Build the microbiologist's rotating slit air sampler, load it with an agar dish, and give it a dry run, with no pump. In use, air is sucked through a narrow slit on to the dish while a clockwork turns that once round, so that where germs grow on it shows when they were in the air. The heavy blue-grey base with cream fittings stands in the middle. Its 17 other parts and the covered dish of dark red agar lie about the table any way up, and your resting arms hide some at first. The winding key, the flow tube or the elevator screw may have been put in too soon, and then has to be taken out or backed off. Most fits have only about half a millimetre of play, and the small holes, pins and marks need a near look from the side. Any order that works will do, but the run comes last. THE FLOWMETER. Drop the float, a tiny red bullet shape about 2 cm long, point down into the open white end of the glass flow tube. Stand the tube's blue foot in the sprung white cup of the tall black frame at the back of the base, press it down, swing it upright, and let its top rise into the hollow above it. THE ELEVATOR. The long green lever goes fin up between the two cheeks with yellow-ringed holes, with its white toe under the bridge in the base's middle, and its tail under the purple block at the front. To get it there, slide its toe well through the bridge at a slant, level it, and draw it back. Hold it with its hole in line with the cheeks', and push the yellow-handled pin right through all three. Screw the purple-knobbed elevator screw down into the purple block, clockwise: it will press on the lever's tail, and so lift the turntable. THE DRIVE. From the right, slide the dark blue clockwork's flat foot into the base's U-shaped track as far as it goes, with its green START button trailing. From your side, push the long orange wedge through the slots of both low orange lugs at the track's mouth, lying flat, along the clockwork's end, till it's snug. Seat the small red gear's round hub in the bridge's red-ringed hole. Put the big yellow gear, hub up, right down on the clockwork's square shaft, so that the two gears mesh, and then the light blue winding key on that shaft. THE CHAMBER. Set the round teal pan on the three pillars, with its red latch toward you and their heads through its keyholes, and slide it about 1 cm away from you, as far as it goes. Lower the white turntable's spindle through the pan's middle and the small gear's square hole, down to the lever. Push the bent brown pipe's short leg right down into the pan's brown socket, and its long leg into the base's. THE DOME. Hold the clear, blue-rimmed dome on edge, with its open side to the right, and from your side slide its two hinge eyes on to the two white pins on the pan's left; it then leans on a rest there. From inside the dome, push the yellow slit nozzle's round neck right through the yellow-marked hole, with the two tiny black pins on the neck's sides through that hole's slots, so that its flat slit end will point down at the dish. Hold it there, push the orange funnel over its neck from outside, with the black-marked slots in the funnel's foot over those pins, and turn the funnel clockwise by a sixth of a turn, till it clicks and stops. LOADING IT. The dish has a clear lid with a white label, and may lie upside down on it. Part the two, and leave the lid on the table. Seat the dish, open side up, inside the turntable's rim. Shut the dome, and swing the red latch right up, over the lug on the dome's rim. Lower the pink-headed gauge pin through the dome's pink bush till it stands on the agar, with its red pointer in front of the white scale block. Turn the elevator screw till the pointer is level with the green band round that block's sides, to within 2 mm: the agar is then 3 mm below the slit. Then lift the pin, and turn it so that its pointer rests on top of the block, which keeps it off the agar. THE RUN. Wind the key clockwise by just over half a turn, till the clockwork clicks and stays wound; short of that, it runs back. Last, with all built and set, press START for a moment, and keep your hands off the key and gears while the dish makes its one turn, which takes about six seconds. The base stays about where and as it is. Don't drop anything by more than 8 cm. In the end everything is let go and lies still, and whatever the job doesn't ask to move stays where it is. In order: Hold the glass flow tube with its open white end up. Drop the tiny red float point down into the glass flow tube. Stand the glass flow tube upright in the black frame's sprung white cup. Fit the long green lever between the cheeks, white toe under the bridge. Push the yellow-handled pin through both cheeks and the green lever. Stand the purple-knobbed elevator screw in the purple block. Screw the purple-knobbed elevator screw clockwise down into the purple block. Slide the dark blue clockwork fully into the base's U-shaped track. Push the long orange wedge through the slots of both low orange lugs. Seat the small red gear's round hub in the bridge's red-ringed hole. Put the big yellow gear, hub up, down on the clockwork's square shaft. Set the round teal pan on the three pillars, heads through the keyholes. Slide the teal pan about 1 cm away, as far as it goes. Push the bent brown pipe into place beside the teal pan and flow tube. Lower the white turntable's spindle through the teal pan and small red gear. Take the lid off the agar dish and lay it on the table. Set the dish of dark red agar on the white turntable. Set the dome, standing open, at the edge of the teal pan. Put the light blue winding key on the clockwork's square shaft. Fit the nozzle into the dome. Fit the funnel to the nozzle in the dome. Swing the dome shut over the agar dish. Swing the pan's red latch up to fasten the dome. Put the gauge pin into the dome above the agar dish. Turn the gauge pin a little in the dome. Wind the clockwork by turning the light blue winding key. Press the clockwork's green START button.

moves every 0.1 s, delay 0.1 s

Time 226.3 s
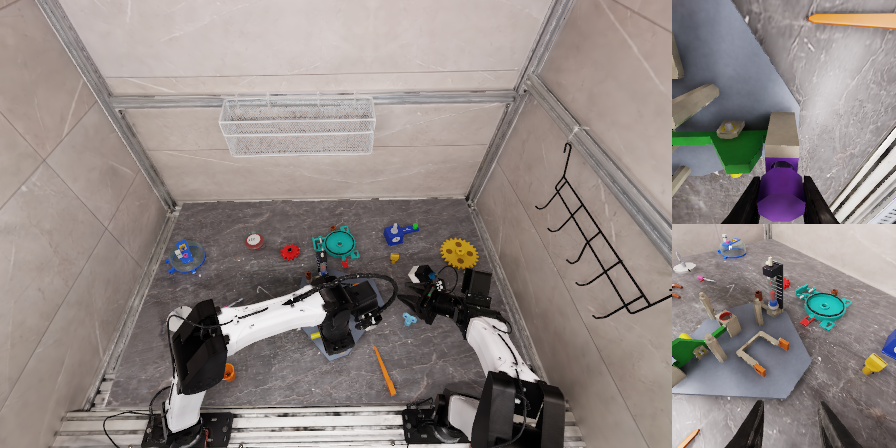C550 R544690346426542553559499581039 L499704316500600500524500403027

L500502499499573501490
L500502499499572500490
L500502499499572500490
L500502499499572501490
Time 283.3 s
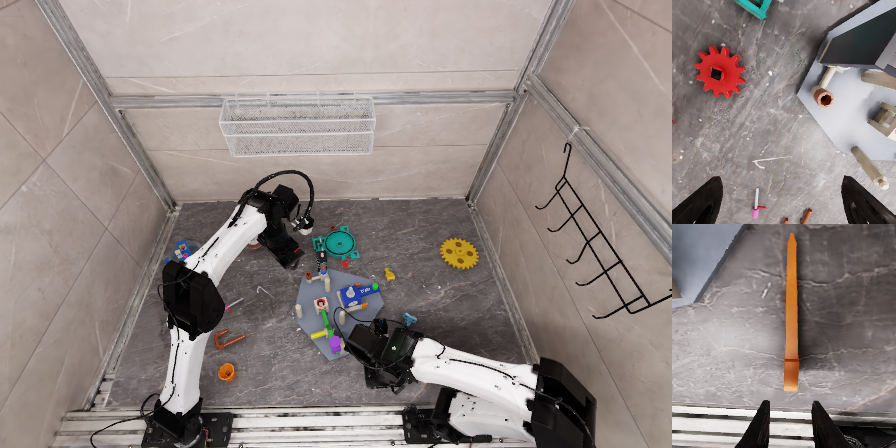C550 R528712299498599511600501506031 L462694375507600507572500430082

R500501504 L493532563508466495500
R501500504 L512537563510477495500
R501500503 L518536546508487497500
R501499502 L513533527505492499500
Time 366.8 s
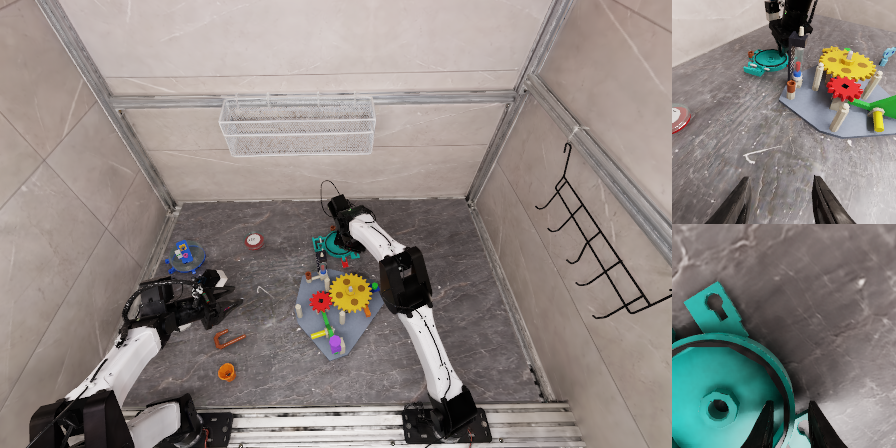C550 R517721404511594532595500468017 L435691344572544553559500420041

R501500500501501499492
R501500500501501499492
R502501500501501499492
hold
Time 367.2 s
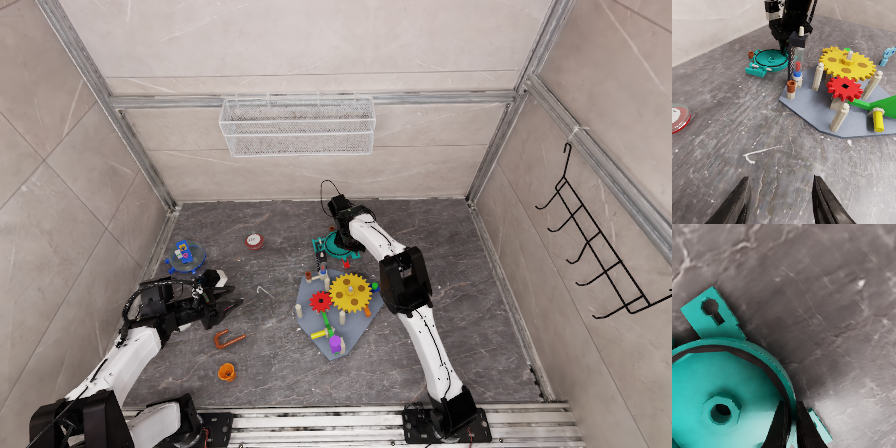C550 R517721404511594532595500468008 L435691344572544553559500420041

hold
hold
hold
hold
hold
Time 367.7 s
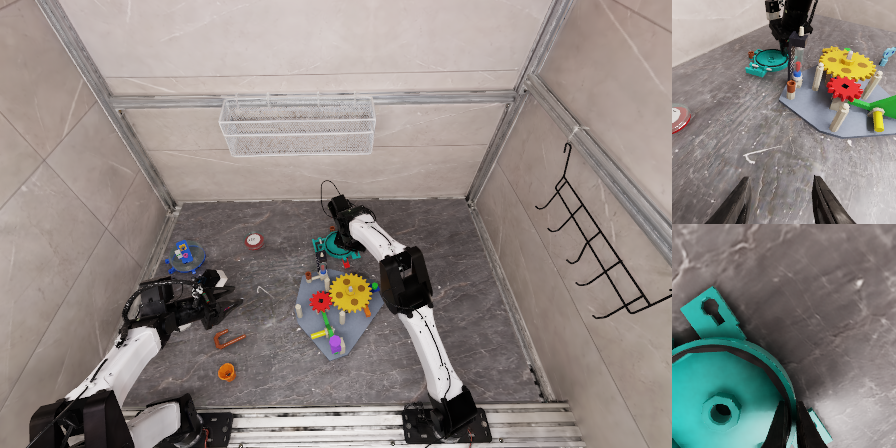C550 R517721404512594533594500467008 L435691344572544553559500420041

hold
R506494490495500497492
R510488479490500495492
R508464483493499497492
R503442492498498500492
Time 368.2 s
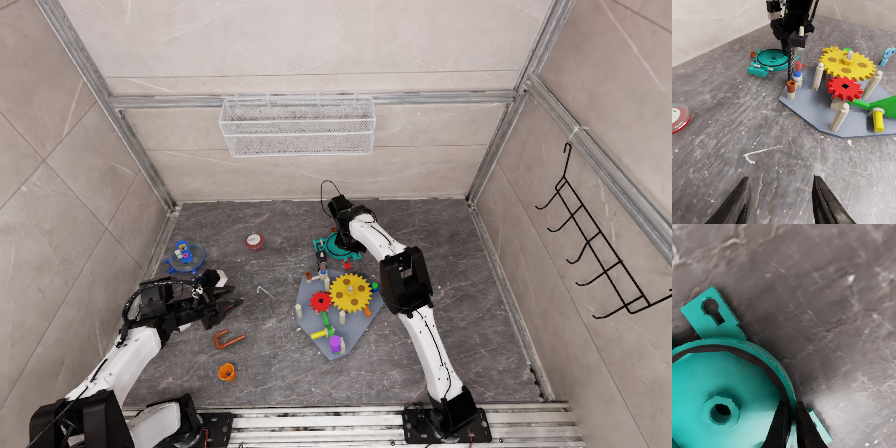C550 R518720402514594530594497466008 L435691344572544553559500420041

R506424486501498502492
R512416474502498503492
R519418453499498501492
R521415444
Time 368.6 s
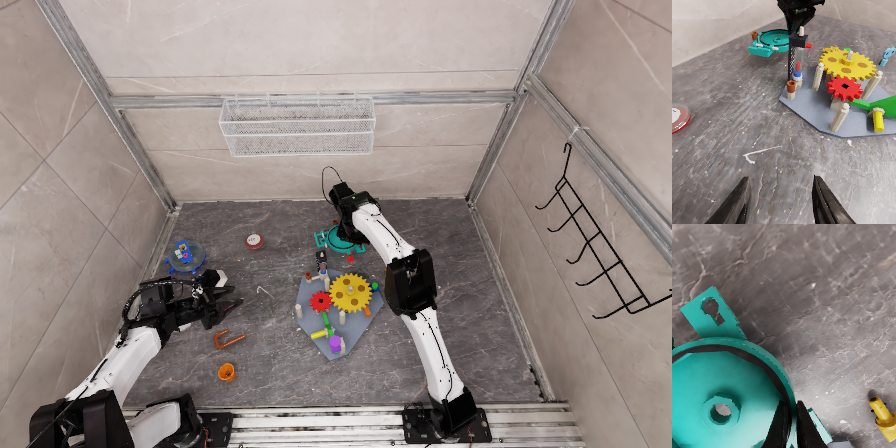C550 R520703397515594530594496466008 L435691344572544553559500420041

R516420441501499503492
R511428439501500503492
R499444436502501504492
R486457432503501505492
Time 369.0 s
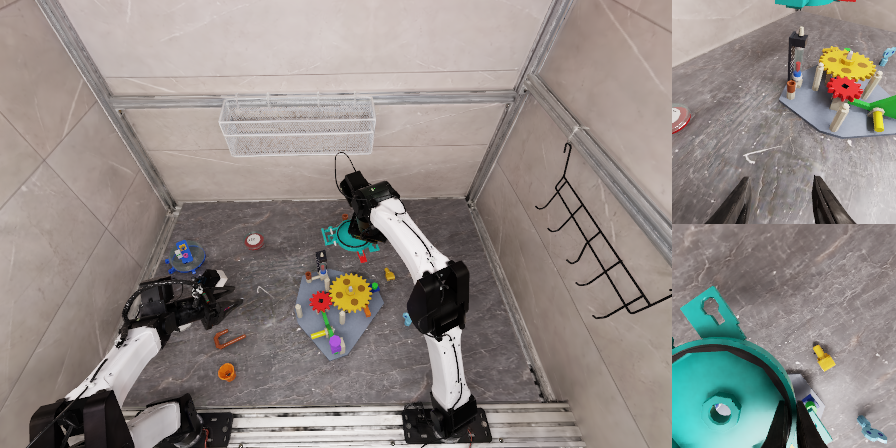C550 R527679381514594533594498466008 L435691344572544553559500420041

R473480433503500505492
R467495440502499506492
R466509453502499505492
R467517464501499504492
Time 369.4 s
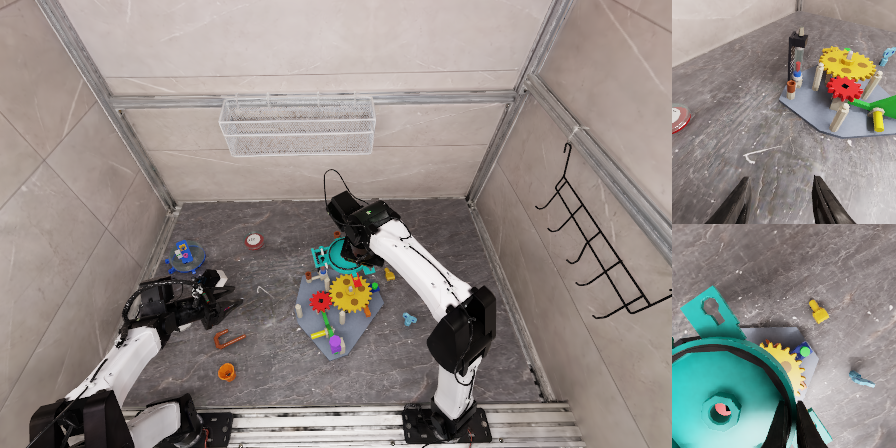C550 R520674358512594533595499469008 L435691344572544553559500420041

R470516475502500504492
R473513482503501505492
R476509488504501506492
R477508490504501506492
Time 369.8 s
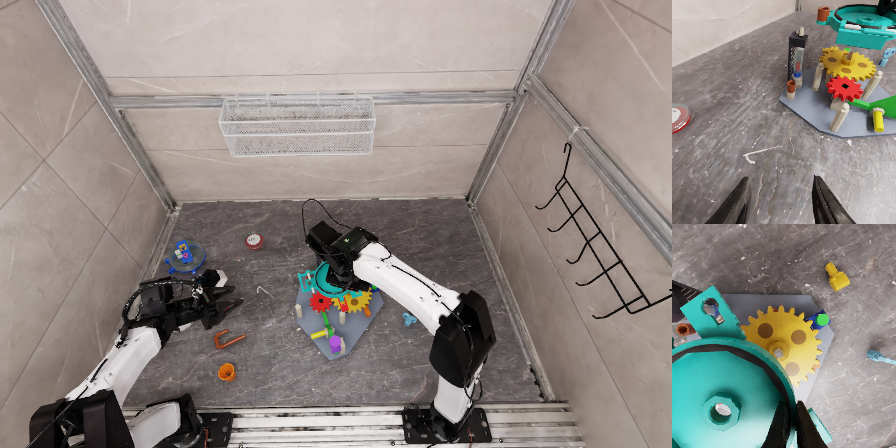C550 R511684349513594532596497471008 L435691344572544553559500420041

R477507491503500506492
R476508492503500505492
R479510493502499505492
R483514495501499504492
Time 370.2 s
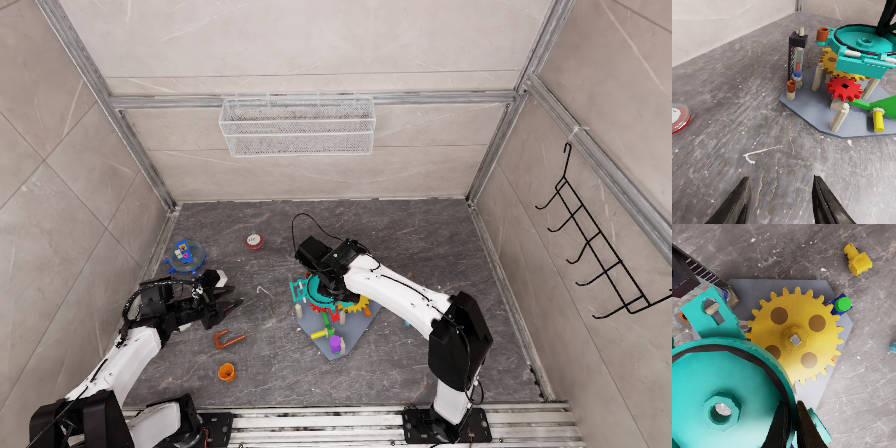C550 R506689345510594534596500472008 L435691344572544553559500420041

R488516497
R491516498500500502492
R492515499
R493515499
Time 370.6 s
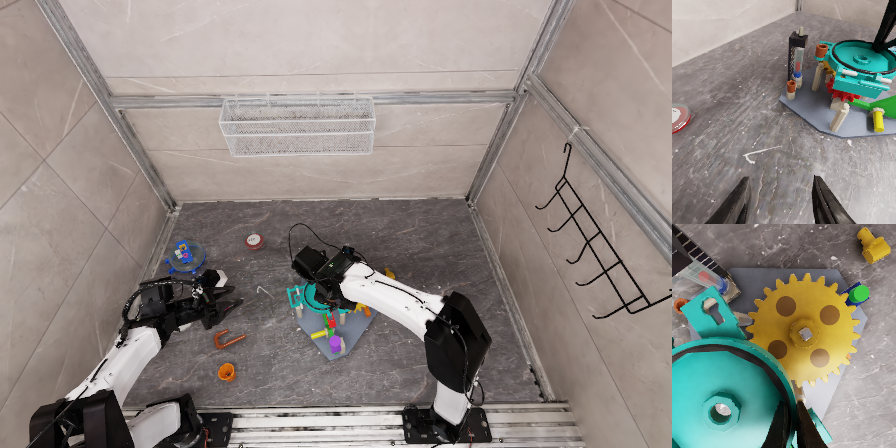C550 R504694344510594534596501472008 L435691344572544553559500420041

R495513499499499500492
R496511498
R496507499
R496505498
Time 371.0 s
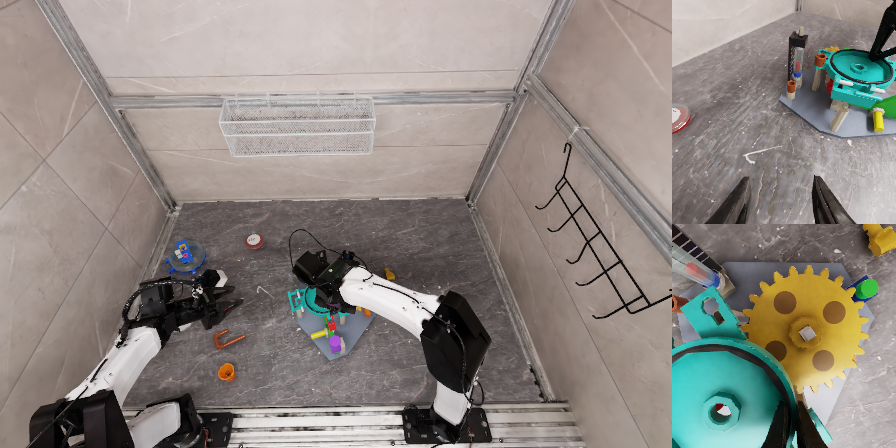C550 R504698343510593534596500472008 L435691344572544553559500420041

R495502499
R495501499
R495500499
R495501499
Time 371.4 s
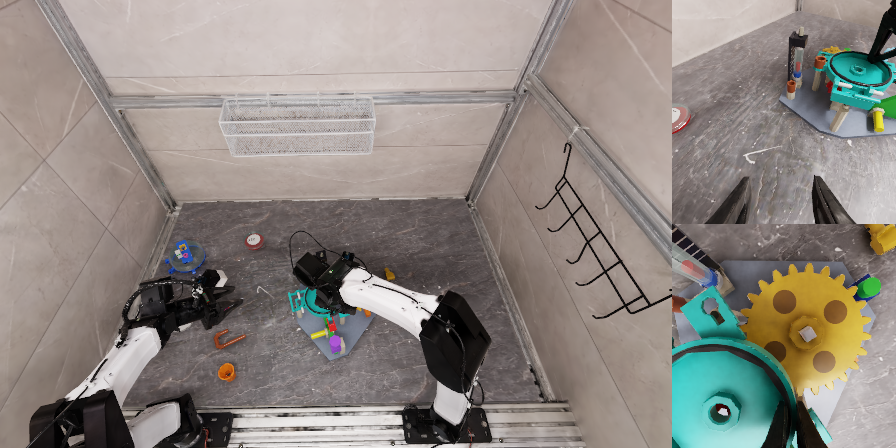C550 R504699343510593534596500472008 L435691344572544553559500420041

R496500499
R496500499
R497498500
R497497500
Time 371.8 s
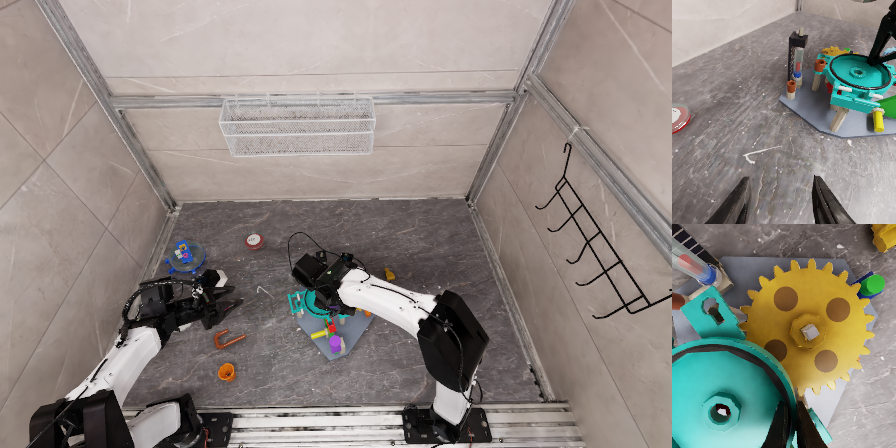C550 R504700343510594534596500472008 L435691344572544553559500420041

R498497500
R499498499
hold
hold
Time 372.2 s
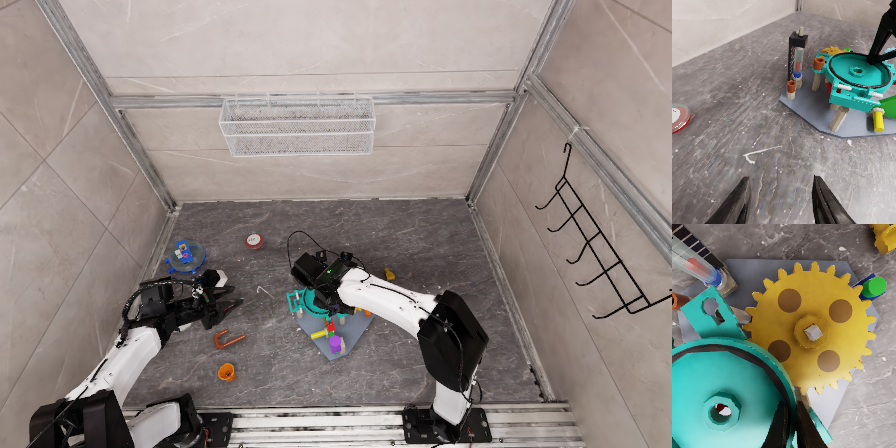C550 R503699343510593534596500472008 L435691344572544553559500420041

hold
hold
hold
hold
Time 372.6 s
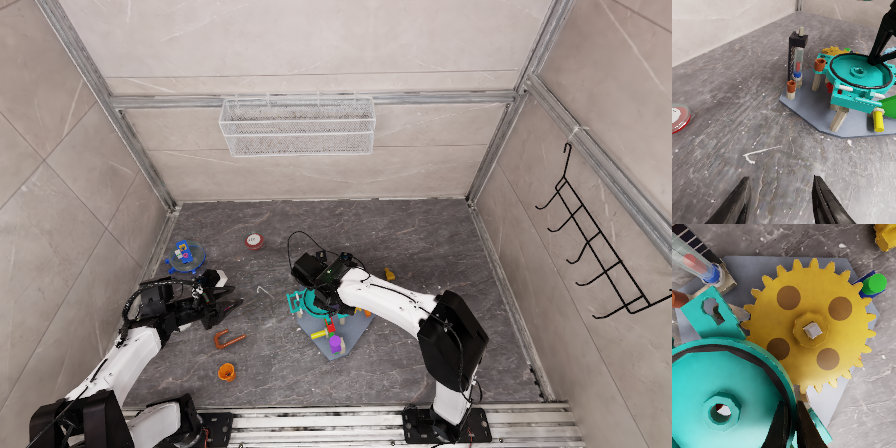C550 R503699343509594533596500472008 L435691344572544553559500420041

R499501500499500500492
R499504500
R499506500499499500492
R499508499
R500507500
R500507500
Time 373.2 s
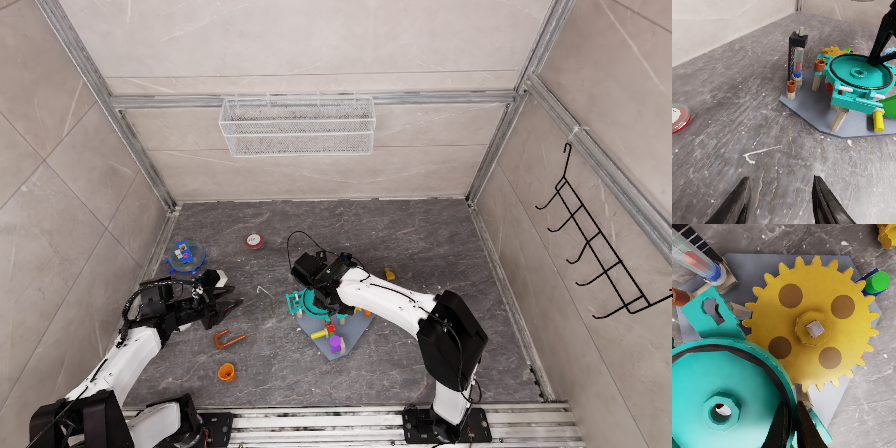C550 R503699343509594533596500473008 L435691344572544553559500420041

R500507500
R501507500
R501507500
R501506499
R502505499
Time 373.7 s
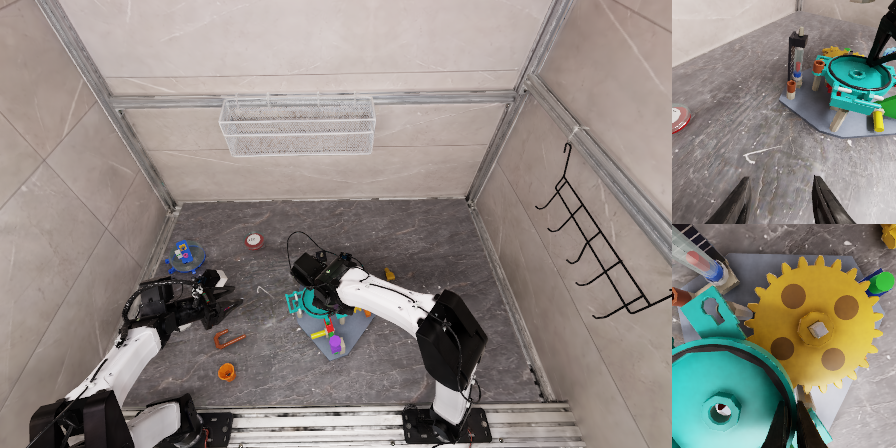C550 R502700343508594533596501473008 L435691344572544553559500420041

R501503499
hold
hold
hold
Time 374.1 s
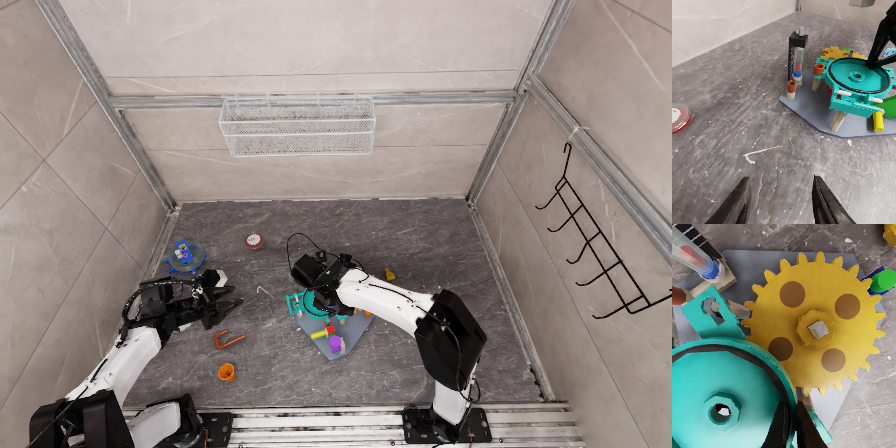C550 R503701343509594533596500473008 L435691344572544553559500420041

R502502500
R503503501
R503504501
R502504502
R501503501
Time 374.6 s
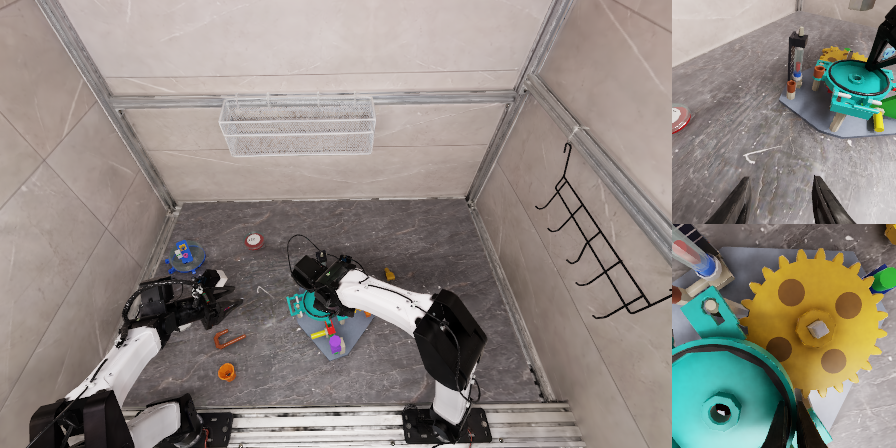C550 R503702342509594533596500474008 L435691344572544553559500420041

hold
hold
hold
hold
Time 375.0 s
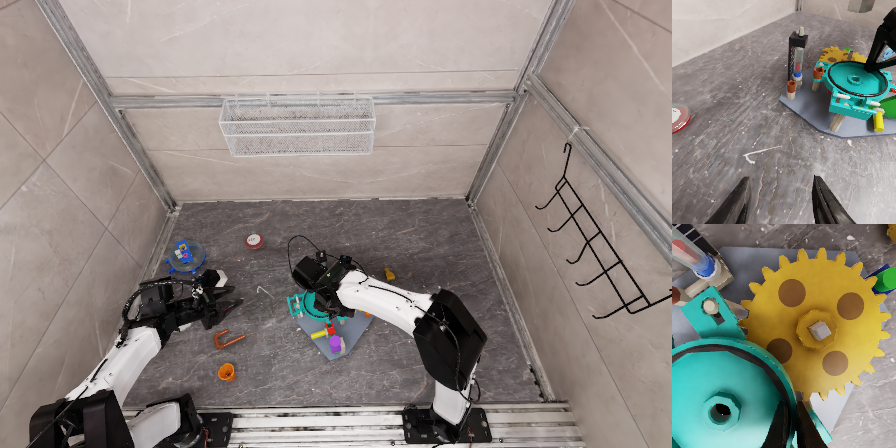C550 R503703343509594533596500474008 L435691344572544553559500420041

R501503500
R500506500
R500505500
R500504500
R500502500
R500502500
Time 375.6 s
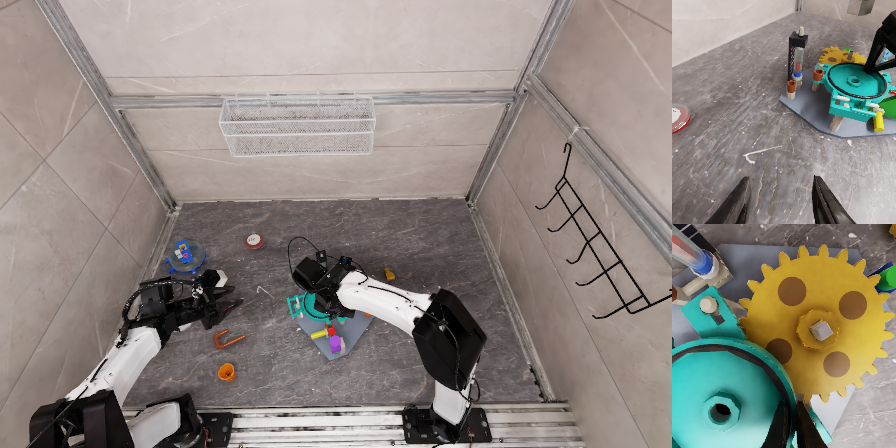C550 R503704342509594533597500474008 L435691344572544553559500420041

R500502500
R500502500
R500502500
R500502500
R500502500
R500502500
R500502500
R500500500
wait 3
R500500500500500500514
R500500500500500500510
R500500500500500500508
R501498500
R502498499
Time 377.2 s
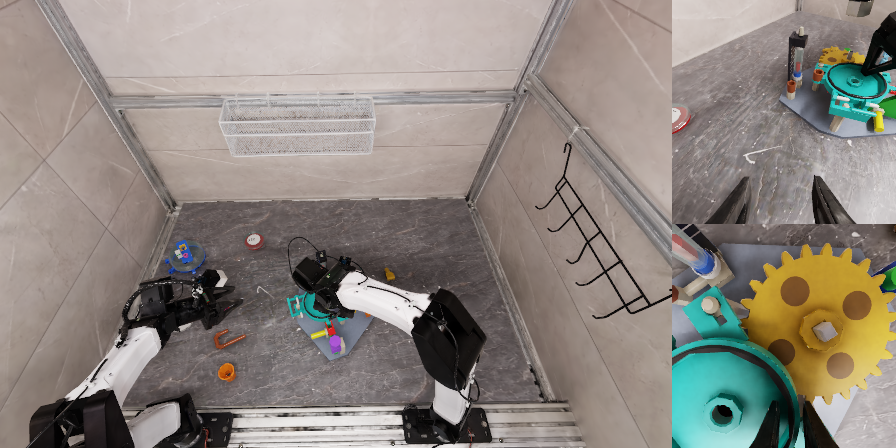C550 R503704343508594533597501474018 L435691344572544553559500420041

R502498499
R502498499
R502499499
R502499499
R502499499
R502499499
R501499499
R501498500
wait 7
R500496499
R499493498
R499490497
R497487498
R495484500
R494483500503500503500
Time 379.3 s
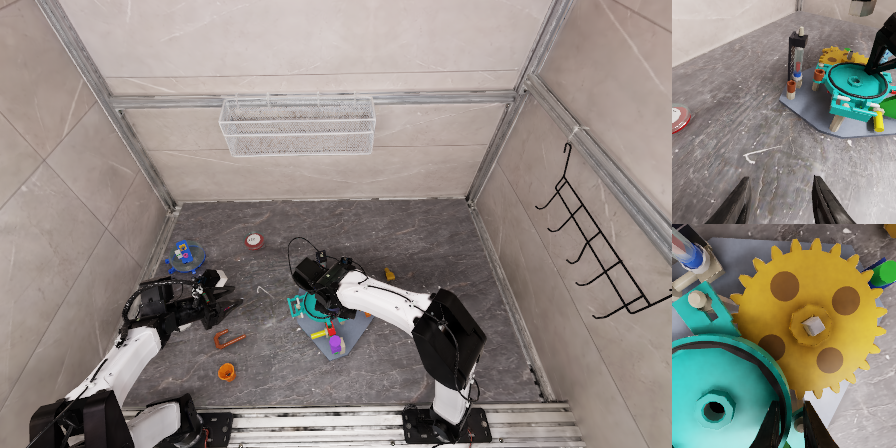C550 R504704341511595531597497474018 L435691344572544553559500420041

R494479499503500503500
R493476497503500503500
R480474502498479502500
R468476506493459502500
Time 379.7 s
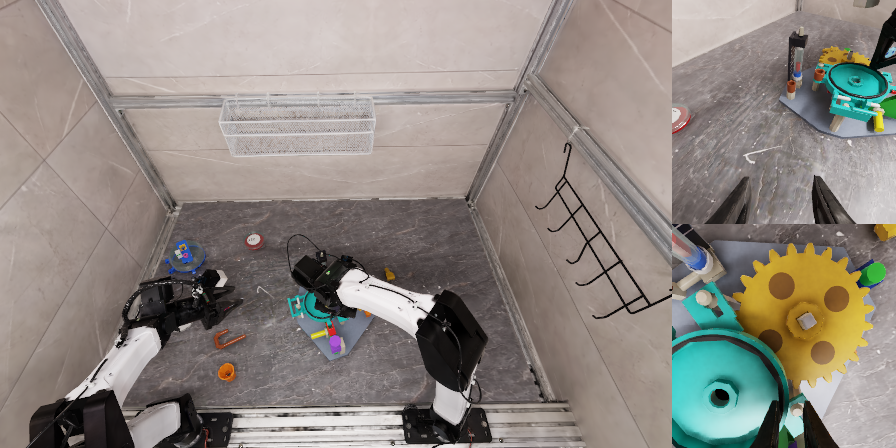C550 R504700340511595530597497475018 L435691344572544553559500420041

R461485516491450502500
R459499523490449501500
R467516527492464500500
R471522528495476501500
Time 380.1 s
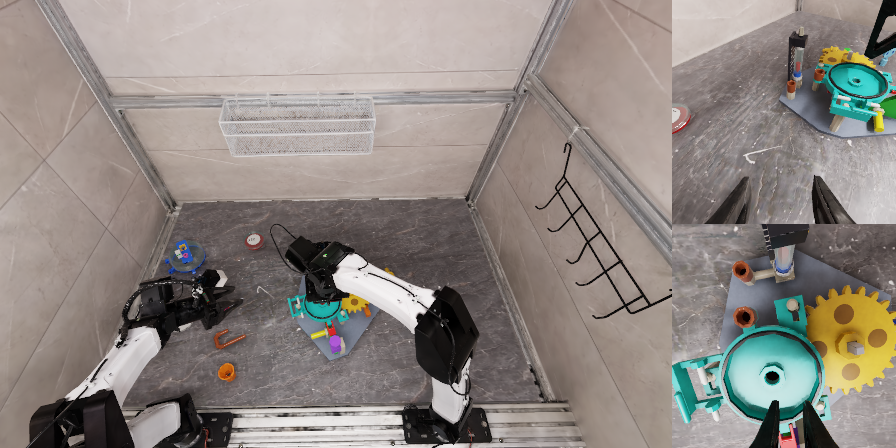C550 R494693346498597526599498515018 L435691344572544553559500420041

R480520516497486502482
R485515509499492503482
R487510505500495504500
R488510505501496504500
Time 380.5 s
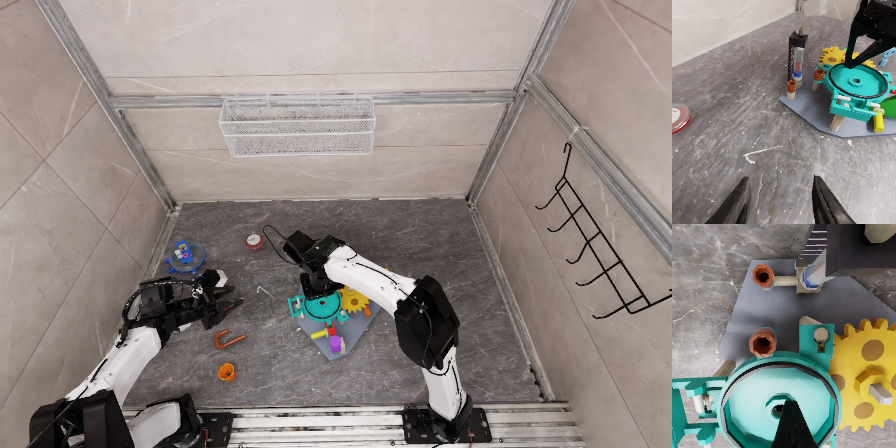C550 R491699350497598521596497528000 L435691344572544553559500420041

R490512504500497503500
R491514503500498503500
R492513503500498503500
R492513502500498503500
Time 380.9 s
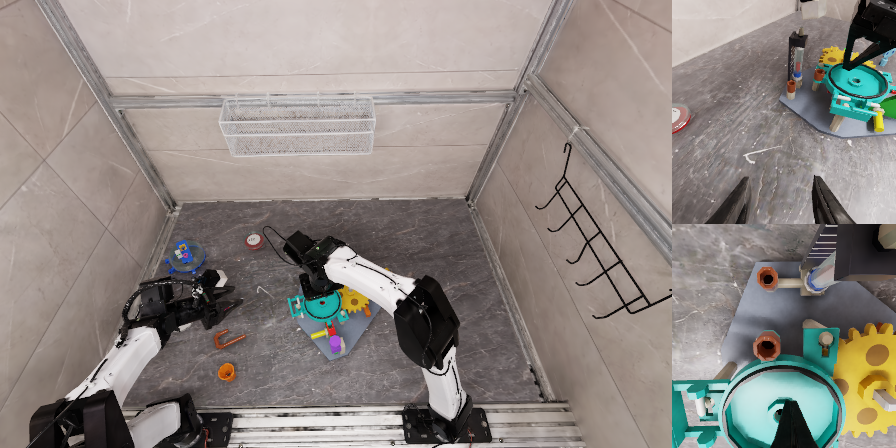C550 R491700351496598521596498529000 L435691344572544553559500420041

R491511503500498503500
R491510504500499503500
R491509504500499503500
R491509503500499503500
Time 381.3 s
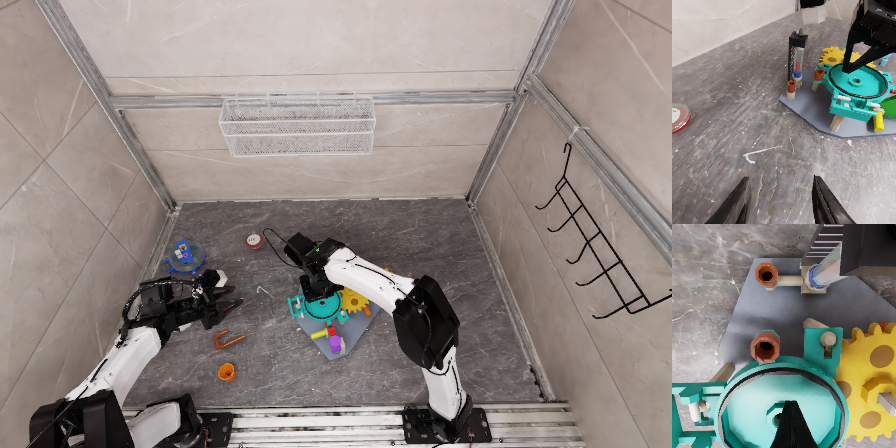C550 R491701350496598521596498529000 L435691344572544553559500420041

R491510503500499503500
R492510503
R493510502
R495507502
R497504501
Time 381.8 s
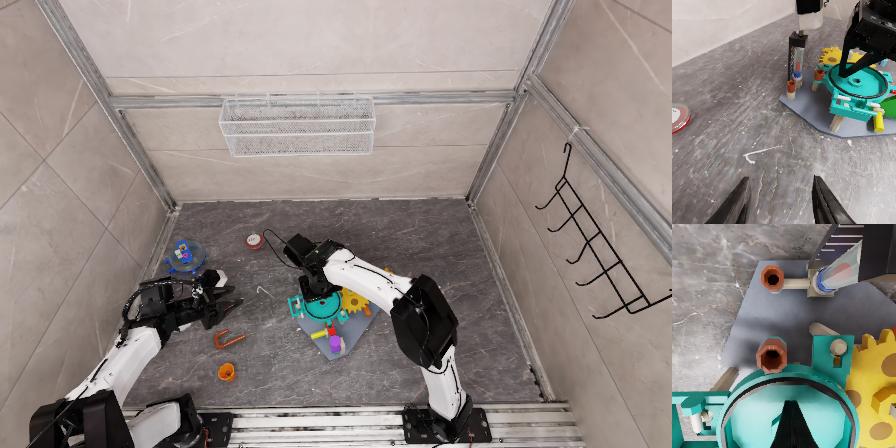C550 R489703351494598520596499530000 L435691344572544553559500420041

R498502501
hold
hold
hold
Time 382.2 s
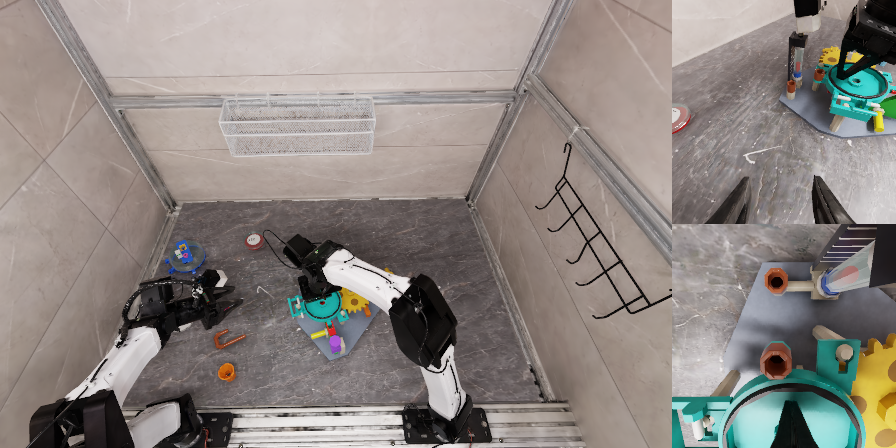C550 R489704351493598521595500530000 L435691344572544553559500420041

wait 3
R500501502
R498501504
R497500506
R496498508
R496497510
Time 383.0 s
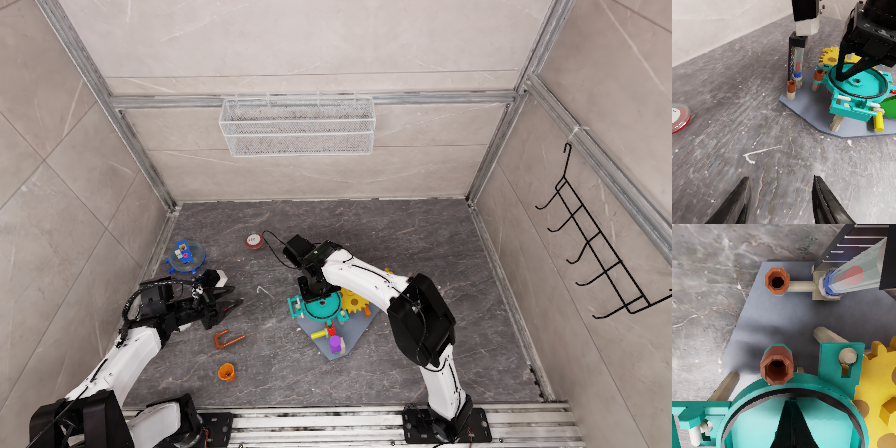C550 R488704352494598520595500530000 L435691344572544553559500420041

R497498510
R498498510
R498498509
R498498510
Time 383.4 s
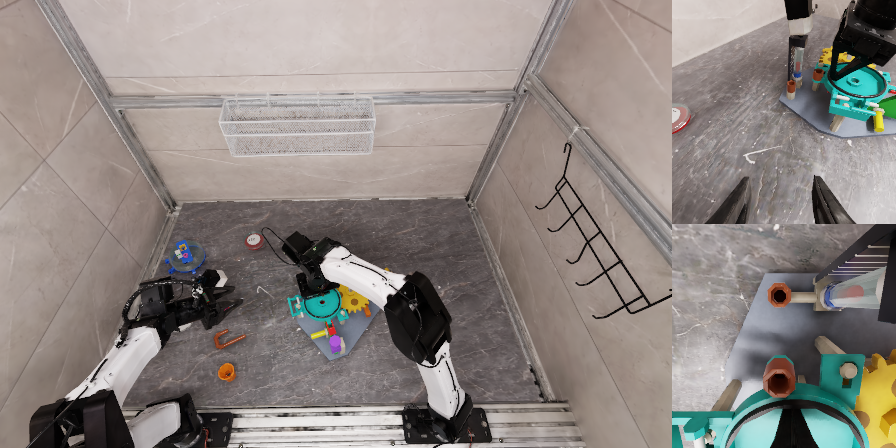C550 R487704354493598520595500530000 L435691344572544553559500420041

R498497511
R498497511
R498498511
R498498510
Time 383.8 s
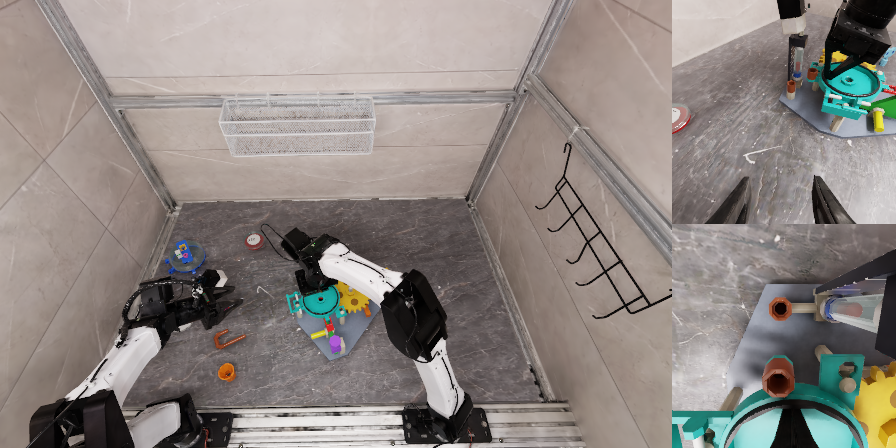C550 R486704356493598520595500530000 L435691344572544553559500420041

R498498512
R497498512
R497497512
R497497512504501501500
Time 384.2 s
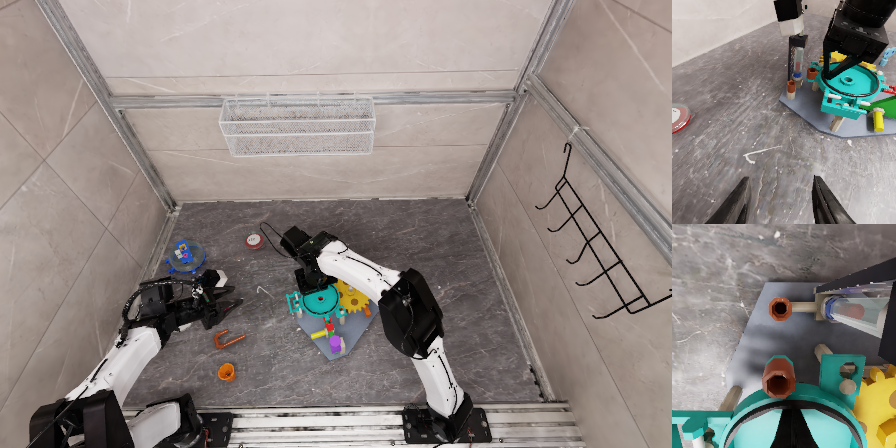C550 R486704357495598517595500531000 L435691344572544553559500420041

R497498512504501501500
R497497512504501501500
R497497512504501501500
R497497512504501501500
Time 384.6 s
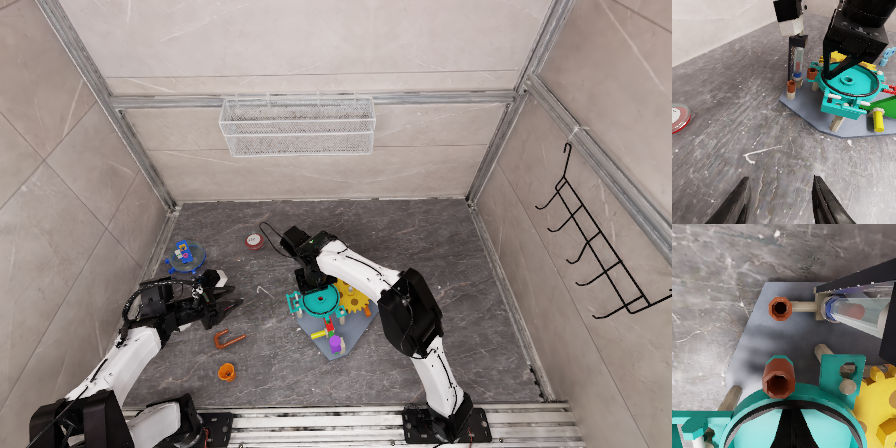C550 R486704357495598517595500531000 L435691344572544553559500420041

R497497511504501501500
R497497511504501502500
R497497512505501502500
R498493508505501502500 L493519494488497510526
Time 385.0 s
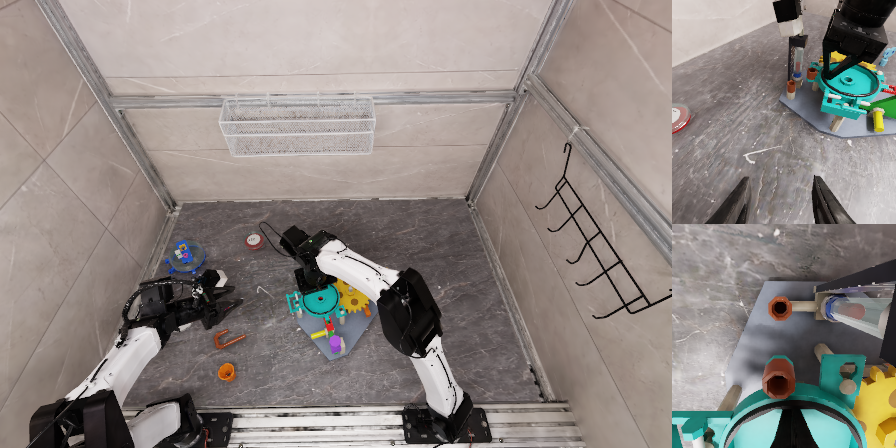C550 R486705356495598517595499531000 L435691344572544553559500420041

R499488504505501502500 L485538487476494521526
R500482500504501501500 L479544482469495531514
R502476496504501501500 L475543478467497537500
R490452502517513510500 L472536470467502541500
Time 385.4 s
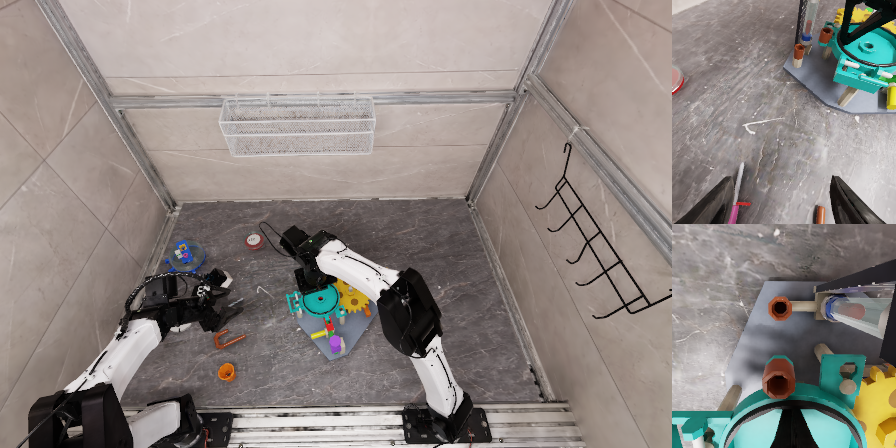C550 R486705356495598517595499531000 L431698342561565546563496423066

R477429509529526518500 L469532463468505543500
R466413508538532526500 L467525456469509544500
R457407503542532531500 L465520452470511545500
R461421493539531530523 L471512462477513540500
